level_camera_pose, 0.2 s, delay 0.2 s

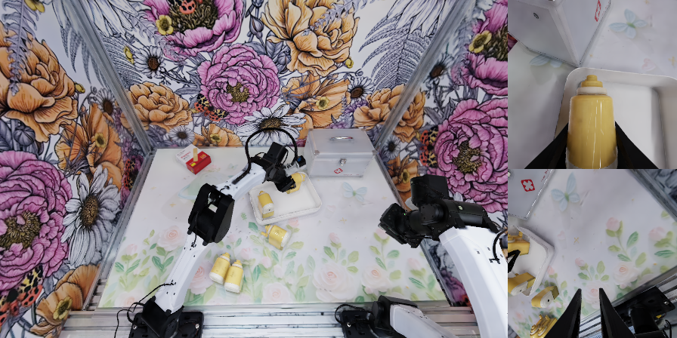R 391 606 285, -1 94 35, 71 25 -66, 25. L 154 732 547, 61 76 25, 37 1 -93, 48. Camera 798, 0 76 65, 100 0 0
R598651321499594535571525434025 L538683387561576525537501407048

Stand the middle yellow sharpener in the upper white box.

R598652321499594535571525434025 L538684386560576524536500407061
